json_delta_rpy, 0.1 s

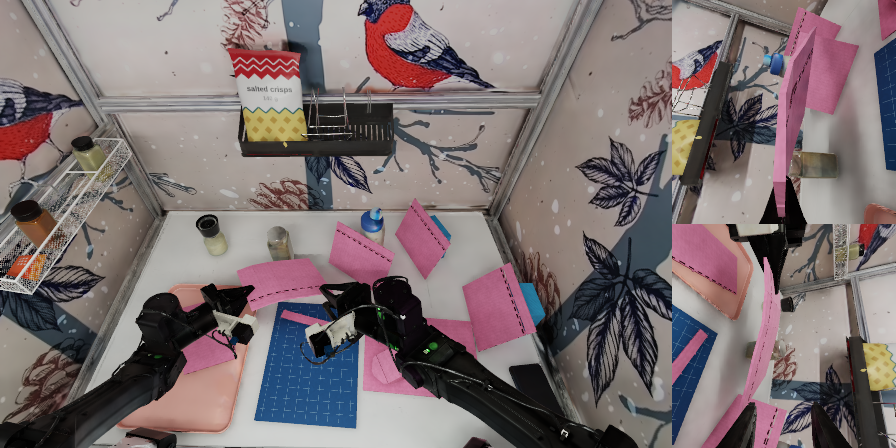R 273 -20 254, 56 77 -30, 36 11 93, 41. L 316 160 201, 71 -69 -14, -28 -10 -96, 2. Camera -86 -64 875, 67 4 -74, 4 -100 -2

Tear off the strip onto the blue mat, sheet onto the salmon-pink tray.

{"right": {"position": {"x": 0.4, "y": 0.4, "z": 0.0}, "grip": 0.44}, "left": {"position": {"x": -0.3, "y": -3.7, "z": 1.1}, "rotation": {"roll": 0.6, "pitch": -0.8, "yaw": -0.2}, "grip": 0.00}}
